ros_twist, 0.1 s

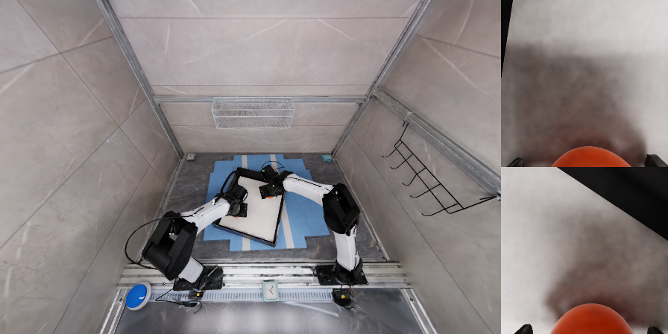R 388 -33 44, 29 9 -95, 24 -97 -3, 78. L 286 156 38, 27 -3 -96, -8 -100 1, 77. Camera -42 90 799, 64 -2 -77, -3 -100 0

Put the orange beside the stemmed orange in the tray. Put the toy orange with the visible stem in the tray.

right_twist: {linear: {x: -0.001, y: -0.001, z: 0.045}, angular: {x: -0.02, y: 0.02, z: 0.01}}
right_gripper: {position: 0.078}
left_twist: {linear: {x: 0.002, y: -0.004, z: 0.057}, angular: {x: 0.00, y: -0.02, z: 0.00}}
left_gripper: {position: 0.077}
